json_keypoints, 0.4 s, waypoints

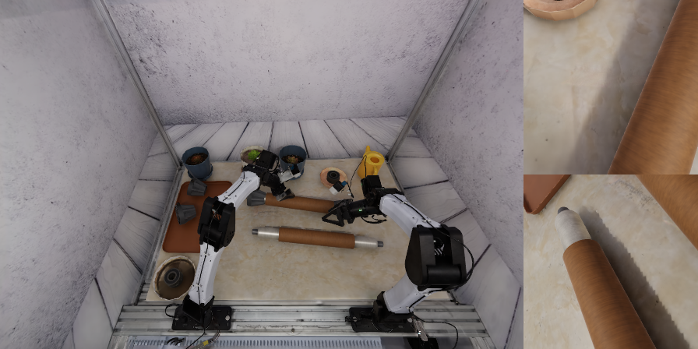R 324 -164 149, 12 82 -56, 68 -48 -56, 82. L 477 -22 123, 19 -68 -71, -97 -24 -3, 83. Camera -123 50 924, 65 5 -76, 1 -100 -5
{"right": {"points": [310.0, -261.9, 215.8, 289.5, -139.1, 177.0, 359.0, -187.9, 120.2]}, "left": {"points": [454.3, 59.8, 207.5, 427.6, -34.1, 120.9, 527.3, -9.3, 124.2]}}

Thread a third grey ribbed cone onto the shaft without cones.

{"right": {"points": [305.5, -228.3, 202.9, 269.8, -126.9, 128.8, 358.4, -170.4, 98.4]}, "left": {"points": [461.9, 117.3, 224.6, 453.6, 17.3, 139.8, 539.5, 79.8, 125.4]}}
